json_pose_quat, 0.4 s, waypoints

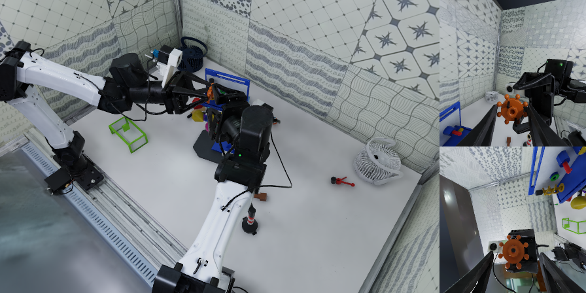R 269 -74 372, 36 93 -1, -20 7 -98, 67. L 272 -46 377, 45 -87 21, -89 -43 15, 46. Camera -112 -423 856, 46 40 -79, 66 -75 0
{"right": {"position": [0.269, -0.074, 0.372], "rotation": [0.702, -0.680, 0.204, -0.054], "gripper": 0.067}, "left": {"position": [0.272, -0.046, 0.377], "rotation": [0.452, 0.561, -0.284, 0.633], "gripper": 0.046}}

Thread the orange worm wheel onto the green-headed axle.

{"right": {"position": [0.272, -0.062, 0.381], "rotation": [0.707, -0.675, 0.200, -0.062]}, "left": {"position": [0.271, -0.045, 0.377], "gripper": 0.000}}
